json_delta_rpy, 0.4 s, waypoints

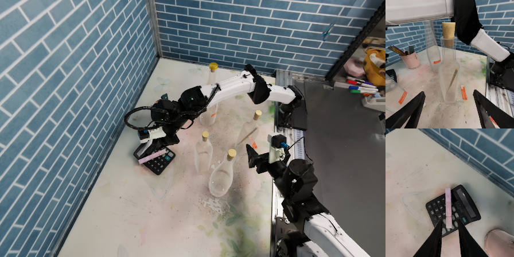R 529 74 112, 50 38 -78, 66 -75 5, 28. L 153 20 188, 49 -84 -23, -87 -50 0, 86. Camera 307 383 795, 13 -52 -85, -97 -24 0

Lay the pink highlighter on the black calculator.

{"right": {"position": {"x": 0.7, "y": 0.1, "z": -0.5}, "rotation": {"roll": -0.2, "pitch": 0.1, "yaw": 0.0}, "grip": 0.29}, "left": {"position": {"x": 0.0, "y": 0.0, "z": 0.1}, "rotation": {"roll": 0.1, "pitch": 0.0, "yaw": -0.1}}}
